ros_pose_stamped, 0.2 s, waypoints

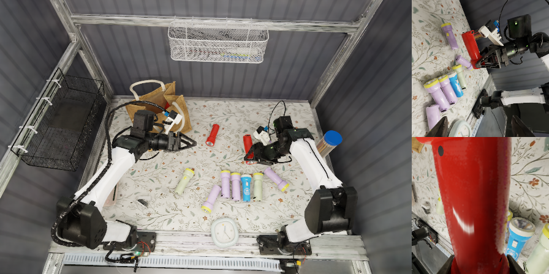R 294 -171 167, 5 61 -79, 9 -79 -60, 46. L 298 69 274, 10 -94 -33, -36 -34 87, 61. Camera -98 6 968, 53 1 -85, 2 -100 0
right_pose: {position: {x: 0.2941, y: -0.1712, z: 0.1674}, orientation: {x: -0.946, y: -0.036, z: -0.038, w: 0.320}}
right_gripper: {position: 0.0460}
left_pose: {position: {x: 0.2975, y: 0.0693, z: 0.2736}, orientation: {x: 0.806, y: -0.122, z: 0.148, w: 0.559}}
left_gripper: {position: 0.0614}

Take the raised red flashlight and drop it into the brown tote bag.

right_pose: {position: {x: 0.2888, y: -0.1365, z: 0.1973}, orientation: {x: -0.910, y: -0.097, z: -0.074, w: 0.396}}
right_gripper: {position: 0.0008}
left_pose: {position: {x: 0.2976, y: 0.0693, z: 0.2736}, orientation: {x: 0.807, y: -0.122, z: 0.149, w: 0.558}}
left_gripper: {position: 0.0621}
